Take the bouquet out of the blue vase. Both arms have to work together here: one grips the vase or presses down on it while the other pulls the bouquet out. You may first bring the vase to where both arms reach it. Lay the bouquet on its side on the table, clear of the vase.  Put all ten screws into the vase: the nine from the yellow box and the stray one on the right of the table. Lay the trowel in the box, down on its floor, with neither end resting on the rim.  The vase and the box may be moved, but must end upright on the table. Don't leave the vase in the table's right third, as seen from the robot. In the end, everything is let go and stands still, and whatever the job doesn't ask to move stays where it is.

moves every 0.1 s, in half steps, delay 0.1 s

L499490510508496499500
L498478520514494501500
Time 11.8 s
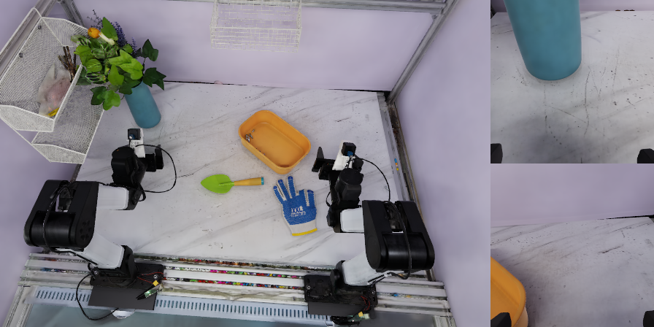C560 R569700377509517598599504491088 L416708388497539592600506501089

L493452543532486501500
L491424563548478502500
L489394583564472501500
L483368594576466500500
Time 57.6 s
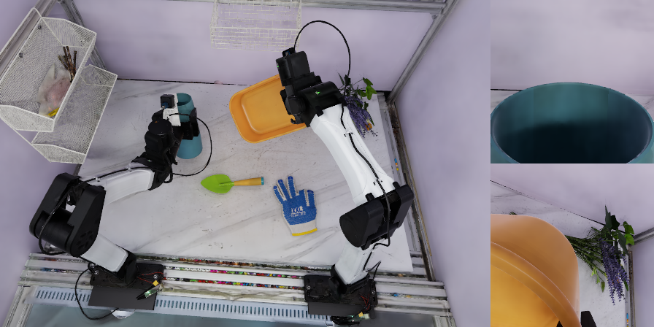C560 R544658393532567567590456501005 L445680406508512599600497493079

R575654430450568546496 L438482579546502502490
R566660426452566550496 L453472568546504500490
R543658434454564554496 L477472542540506501490
R523654442456564558496 L492488525534506501490
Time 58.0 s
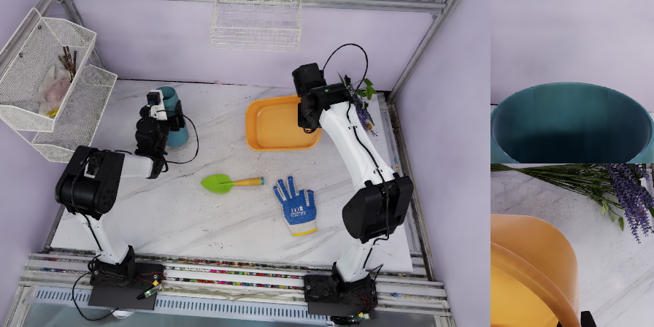C560 R555678385532585541594476477005 L434686418504500600600498496079

R491640457461562561496 L503500510526506502490
R467636465465560565496 L506506504520506502490
R448624472469556565496 L504504500514506503490
R436614479473554564496 L502504500508504503490
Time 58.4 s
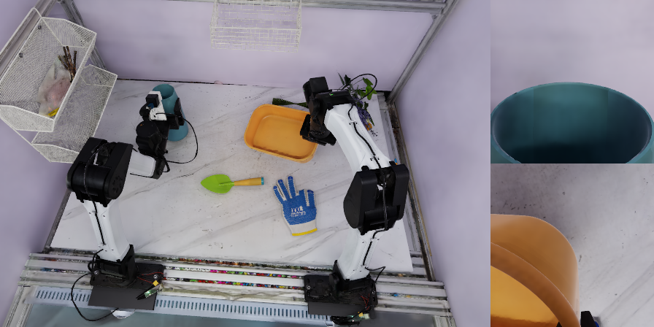C560 R553696381514596522588498453005 L434687419505492600600498495079

R439598487477548558496 L502502498506504504490
R447590490480542550496 L502502498504504504490
R463582489483530537496 L502502498504504504490
R477578488484522525496 L502502498504504504490
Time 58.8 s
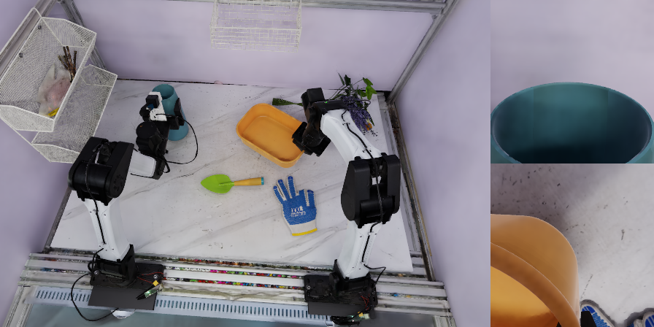C560 R545709381495599516576514437005 L434687419505491599600498495079

R487568489485514517496
R495560488487508511496
R501544486487506507496
R503532484486504505496
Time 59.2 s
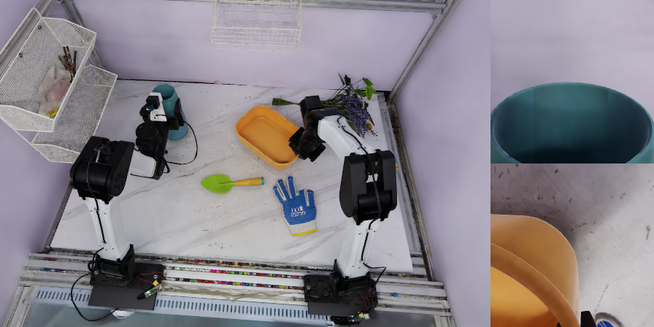C560 R543715382490598516572518433005 L434687419507489599600500493079

R505524482486504503496
R506524479486504503496
R506524477484502503496
R506524475484502503496 L498504498
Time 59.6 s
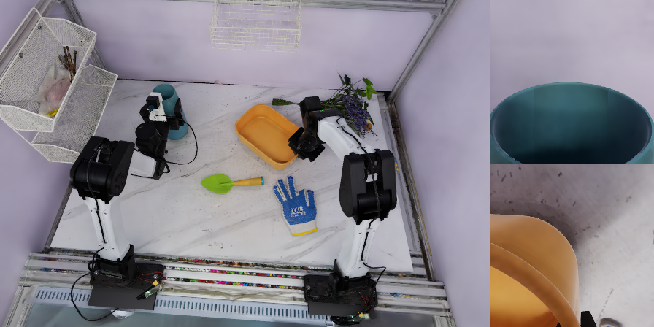C560 R543716383490598517572519433005 L434687419507489599600500493079

R506522475484502501496 L500504500
R504516480488502501496
R501508486492500501496
R499502492
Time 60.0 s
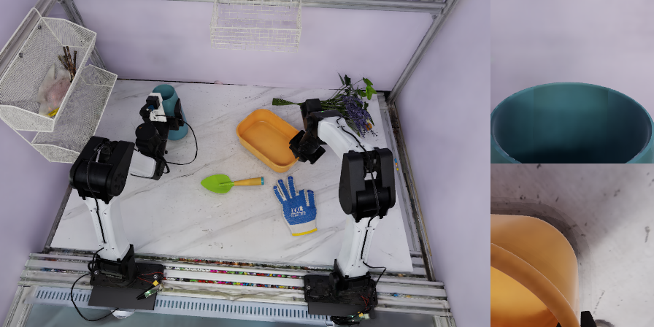C560 R544718381489599512571517431005 L434687419507489599600500493079

R500500496
hold
hold
R502500500500500500540 L500500500500500500514
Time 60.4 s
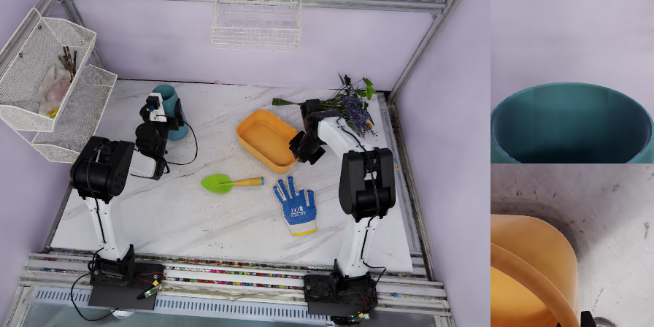C560 R544718380488599511571516431005 L434687419507489599600500493079

R502500500500500500540 L500500500500500500510
R504482498500500498526 L499498482500500500509
R508464495 L497508466494500500500
R511420491502498498500 L495510432488500501500
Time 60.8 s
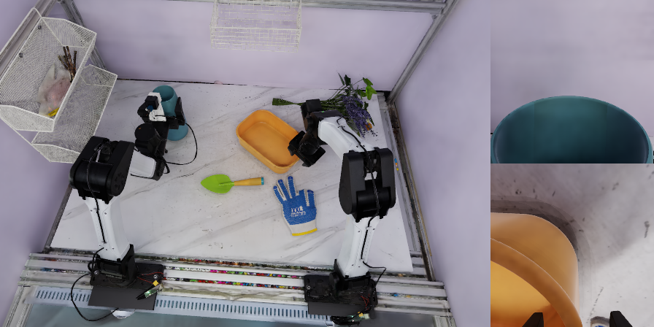C560 R544718379488599510571515431043 L434686417507487599600500493088

R513380491504496500500 L494496406490500501500
R489380485514462501500 L494482398494498500500
R464396473522428502500 L496482404
R441438461526398500500 L498494430494498502500
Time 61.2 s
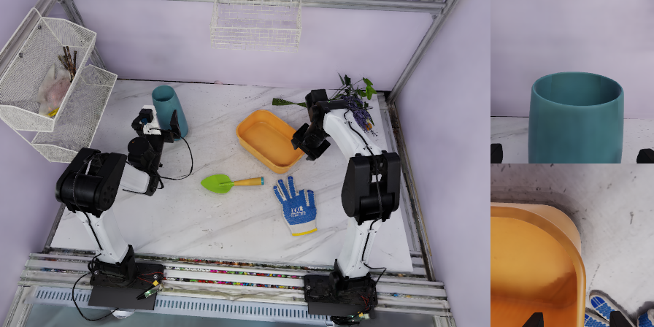C560 R544704379486598513577519439043 L432684402507489599600499493088

R422470458528380500500 L498504448492498503500
R413488461532368499500 L498508474492498503500
R411488469536364503500 L499516486490498503500
R412480479543364507506 L500520494490500503500
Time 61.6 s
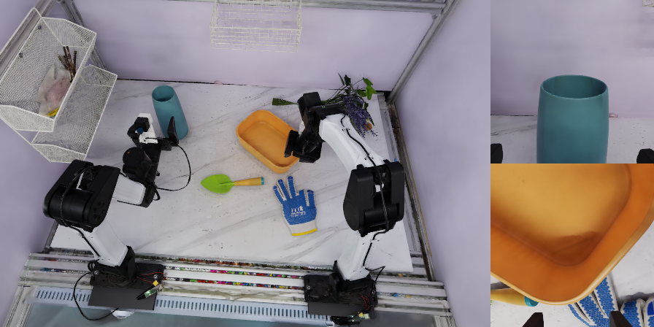C560 R534704371478597510597522493043 L432682396507488599600500493088

R410474481545364508506 L502520494490500503500
R410472479545362508505 L502520494490500503500
R408474477543362509500 L502520494490500503500
R410482473541364509500 L502518496490500503500
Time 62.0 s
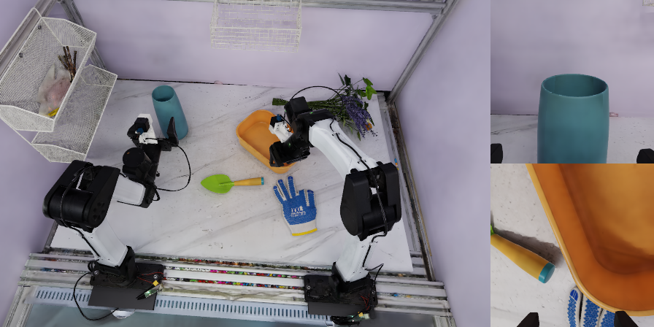C560 R523703368469595508580522556050 L432682396507489599600500493088

R410490475539368509500 L502516498492500503500
R414508477535382509500 L502512500494500500500
R420526478529394508500 L500508500
R428538478525406508500 L500504500
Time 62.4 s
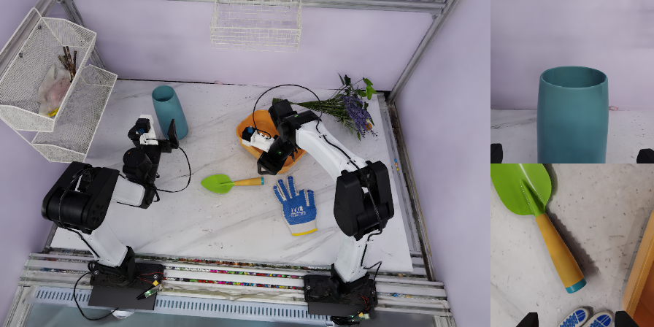C560 R512705364463593501534512593050 L432684395507492599600500493088

R430544482525414508500
R441536485521432508500
R449530488517446509500
R467518491511466507500
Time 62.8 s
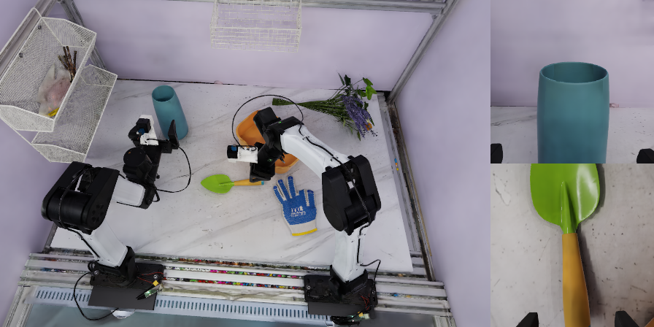C560 R504712363462592497500503600050 L432684395507493599600501493088

R477510492504478506500
R485504491502486506500
R485502491500490504500
R485502491500492504500
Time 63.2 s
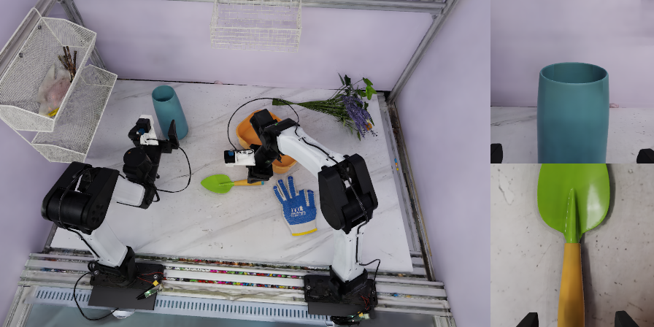C560 R503713363461592497494500600050 L432684395507493599600501493088

R487502489498494504500
R487502491498496504500
R491504493
R496502494
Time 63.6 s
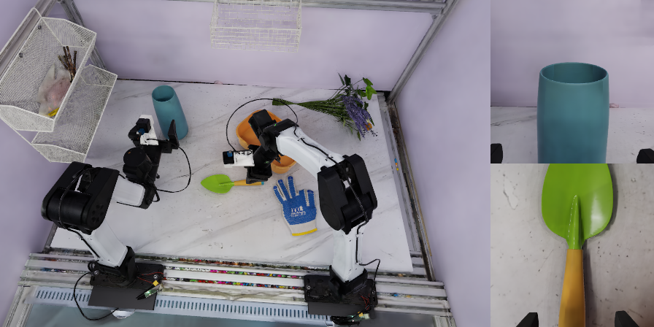C560 R501713362460591496491500600050 L432684395507493599600501493088

hold
hold
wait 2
R488506497500506500500
R474512496500510500500
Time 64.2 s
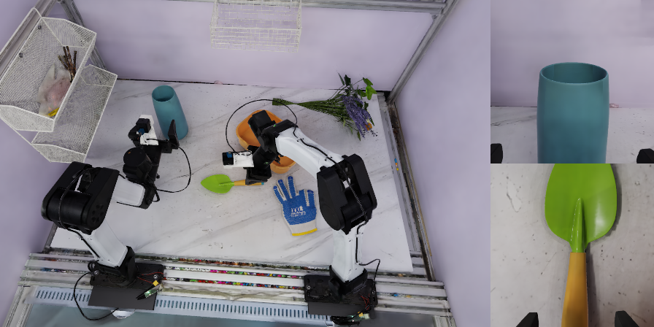C560 R501713362459591496491501600050 L432684395507493599600500493088

R472530496500512500500
R476544504500512498500
R489558511500512498500
R495562516502510498500
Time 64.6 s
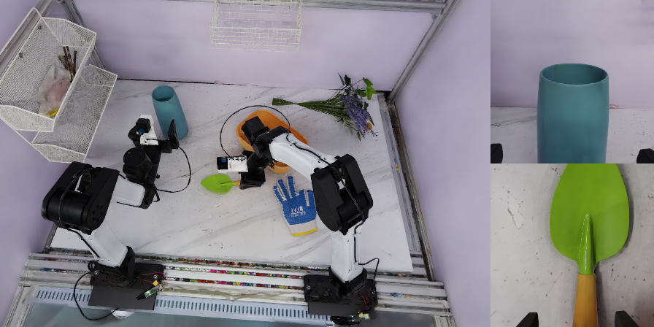C560 R496719360459591495493503600050 L432684395507492599600500493088

R499550516504508498500
R497536516506506500500
R497516516506506500500
R499506514506504500500
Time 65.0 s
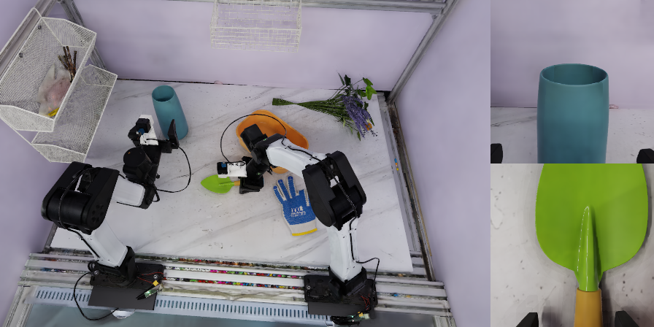C560 R496726360459591495495503600050 L432684395507492599600500493088

R501502512506504498500
R503502510504504498500
R505502508
R505502508
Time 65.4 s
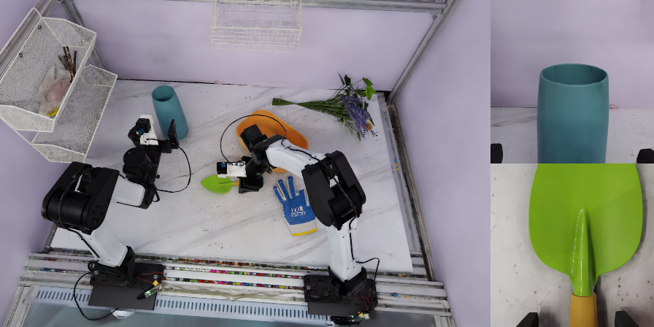C560 R496727360458591496495502600050 L432684395507492599600500493088

R504502506
R504502506
R504502504
hold
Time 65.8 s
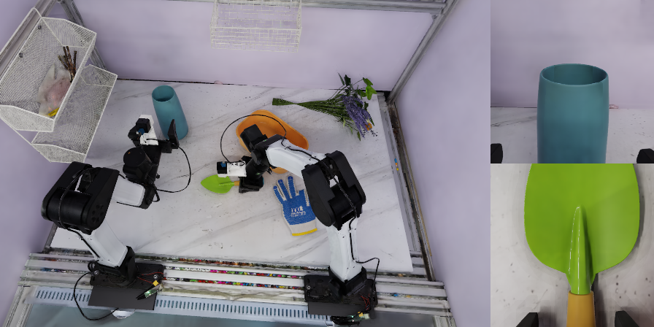C560 R496727361460591497496501600050 L432684395507492599600500493088

hold
hold
hold
R500500500500500500460
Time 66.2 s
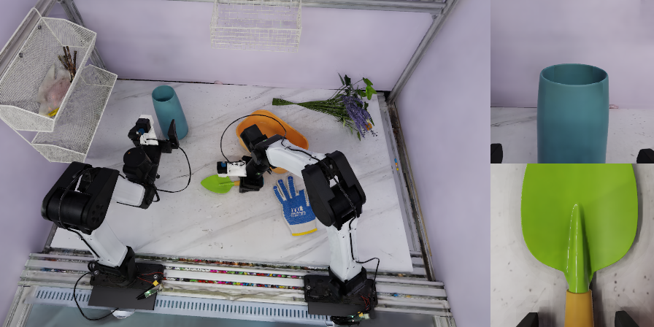C560 R496727361460592498497501600050 L432684395507492599600500493088

R500500500500500500460
R500500500500500500468
R500500500500500500480
R500500500500500500480
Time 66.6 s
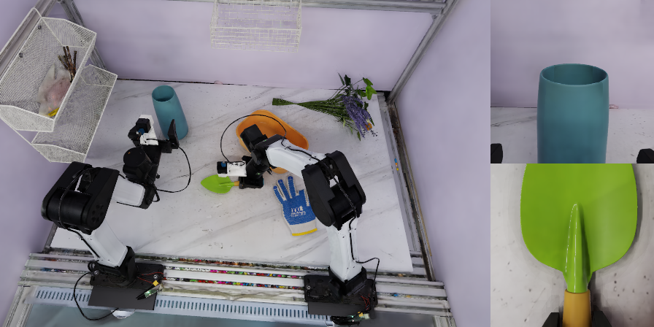C560 R496727361460592498497501600021 L432684395507492599600500493088

R500500500500500500480
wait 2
R500482500
R500466500
R504428506500504500490
R507390513502506502490
R521350534504514504490
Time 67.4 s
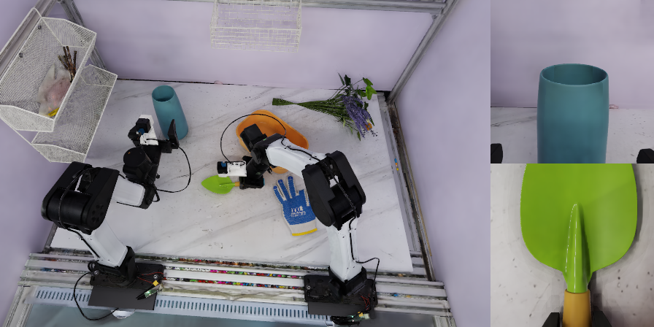C560 R497724361462592495497504600021 L432684395507492599600500493088

R534322547506522506490
R568348575506536506490
R598390591502546502490
R616442597498552500490
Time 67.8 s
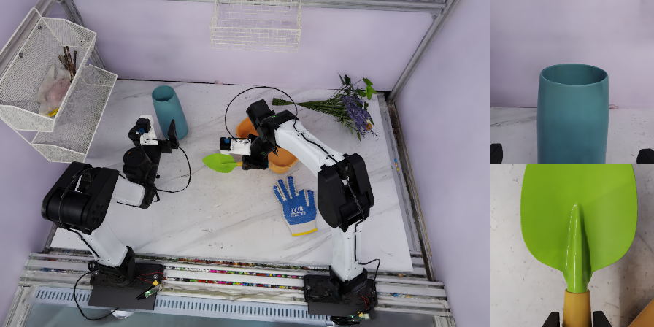C560 R504703373459591506512499599021 L432684395507492599600500493088

R619470603496554498490
R604494598496550500490
R592504593496546500490
R566514569500534500490
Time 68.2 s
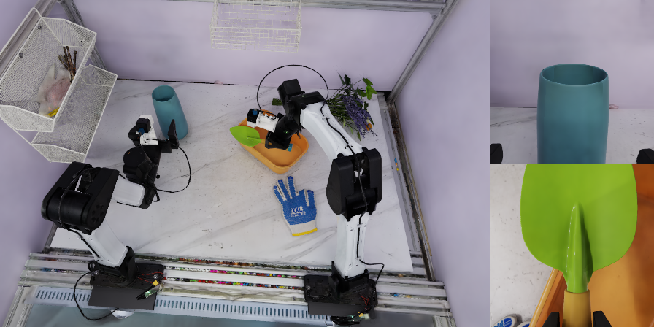C560 R522703388463592514539502592021 L432684395507492599600500493088

R546518554502526502490
R525532536504516502490
R512544529506510504490
R506558520506504504490
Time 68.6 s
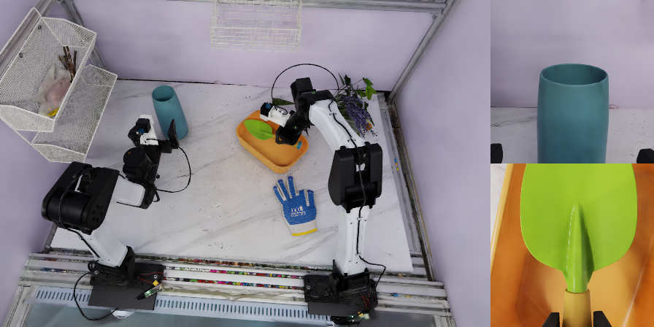C560 R528709393466593516549503587021 L432684395507492599600500493088

R503564518506502502490
R502562522508502503490
R500558524510502503490
R500544524510502503490
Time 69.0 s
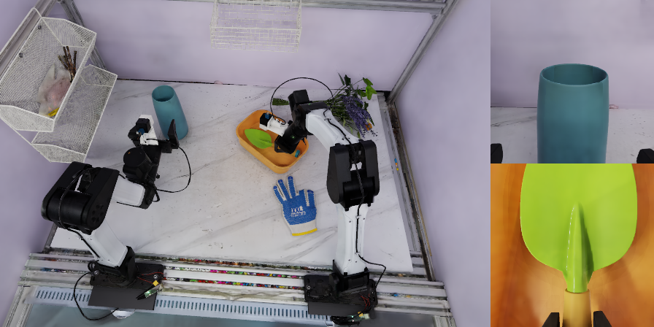C560 R528721392466593514549505587021 L432684395507492599600500493088

R500530524510502503490
R500510524510502503490
R500498522510500503490
R501496516506500504490
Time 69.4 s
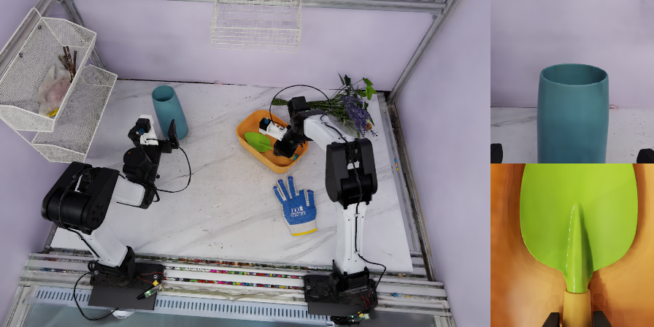C560 R528726393466592517549503587021 L432684395507492599600500493088

R503496512
R503496510
R503496510
R503496510
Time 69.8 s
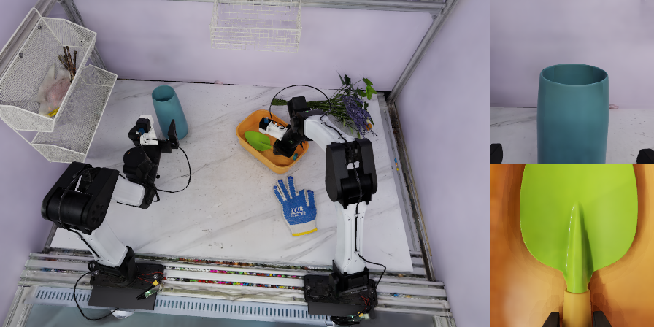C560 R528726394466592518550502587021 L432684395507492599600500493088

R500496506
R498496504
R496496502
R496496502
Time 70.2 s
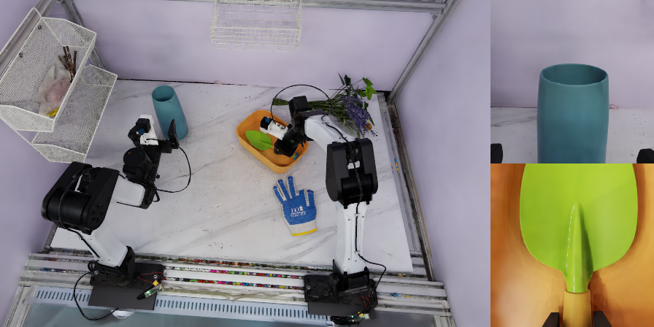C560 R529726394465592518550502587021 L432684395507492599600500493088

R496496502
R496496502
R498496502
R498496502
R498496502
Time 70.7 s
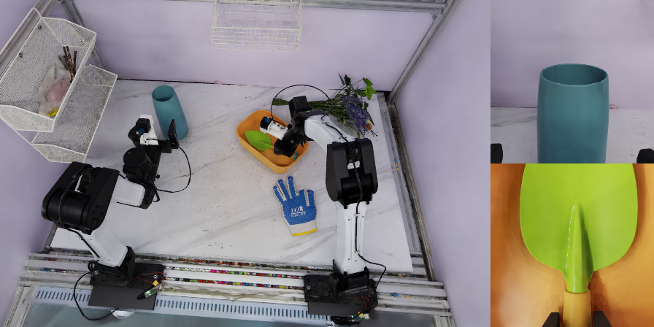C560 R529726394465592518550502587021 L432684395507492599600500493088

R500496502
R500496502
R500496502
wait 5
R500500500500500500526
R500498500500500500526
R500498500500500500521
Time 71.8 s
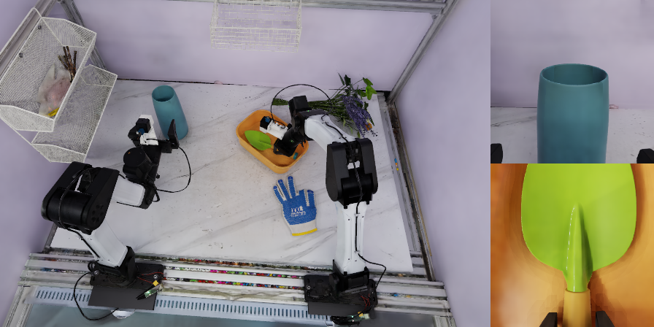C560 R528725395464592519549502587045 L432684395507492599600500493088

hold
R502502498
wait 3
R502484498
R502466498
R503438492
R507416485
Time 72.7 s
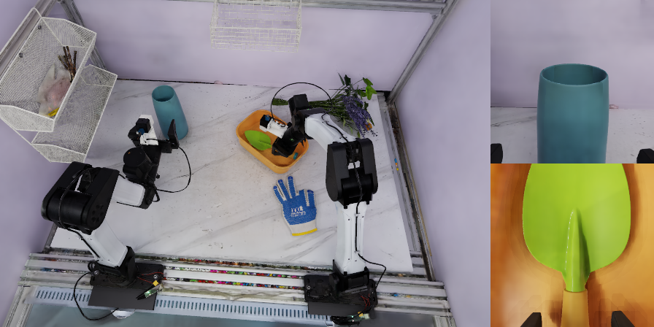C560 R528723395464591519549502587045 L432684395507492599600500493088

R511386465
R516360451
R518362446
R518376446
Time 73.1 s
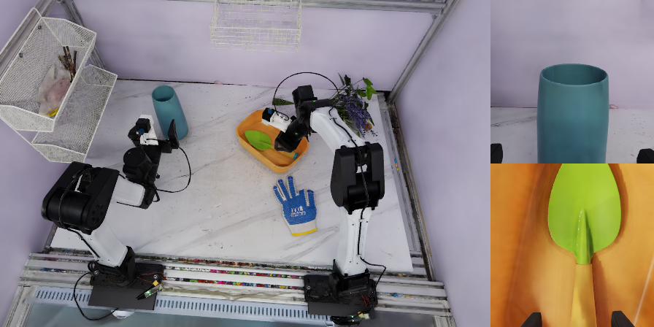C560 R530706391464591520550501587045 L432684395507492599600500493088

R514416453
R511446459
R508470469
R505480482
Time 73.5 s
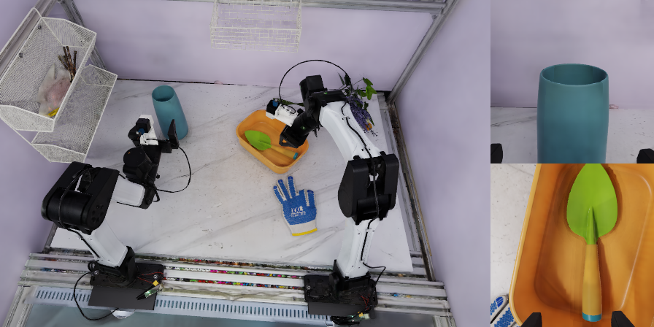C560 R531697386464591518550502587045 L432684395507492599600500493088

R505480488
R504478494
R502478496
R502478496
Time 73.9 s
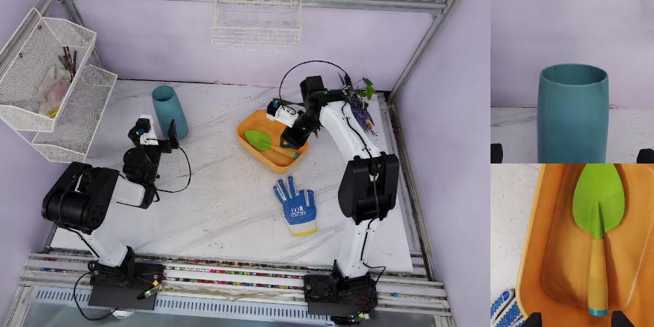C560 R532697385464592517550503587045 L432684395507492599600500493088

R502480498
R502484498
R500494500
hold
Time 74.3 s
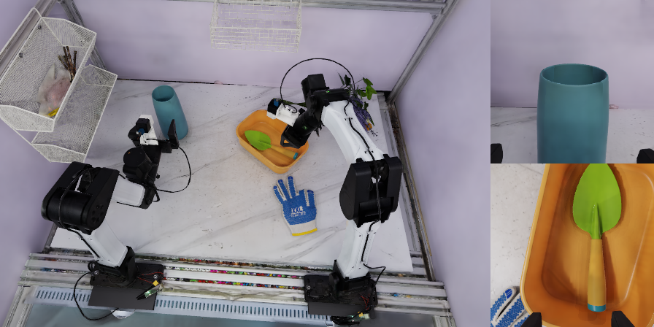C560 R532693385464591519549501587045 L432684395507492599600500493088

R502506500
R500504500
R500504500
R500504500
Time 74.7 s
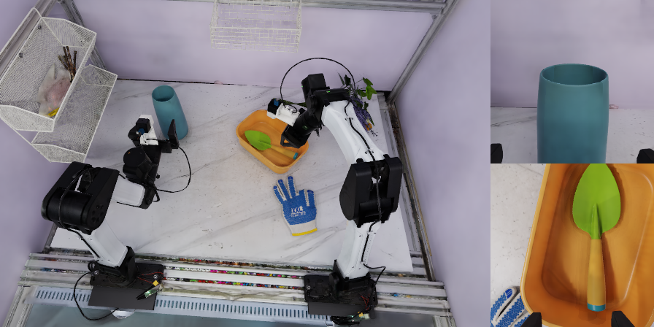C560 R532693385464591519549501587045 L432684395507492599600500493088

R500504500
R502504500
R500504500
R500504500
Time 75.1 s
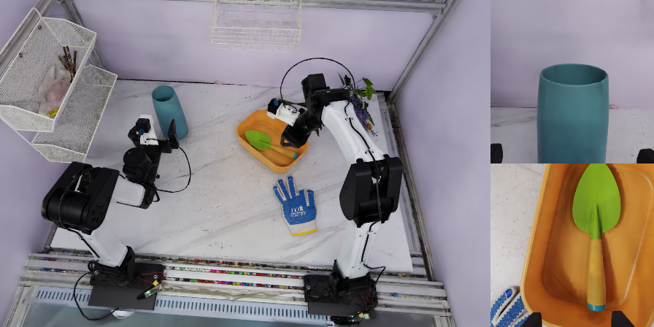C560 R532693385464591519549501587045 L432684395507492599600500493088

R502504500
R500504500
R500504500
hold
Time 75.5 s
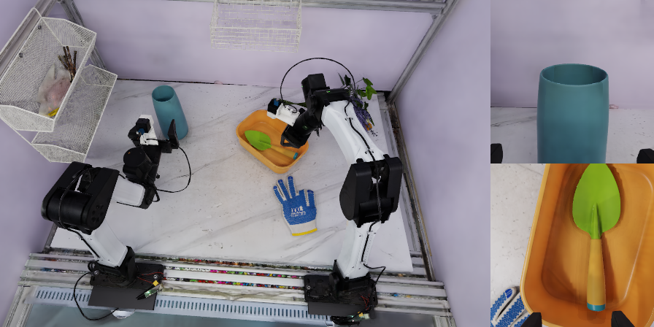C560 R532693385464591519549501587045 L432684395507492599600500493088

hold
R500504500
hold
hold
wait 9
done
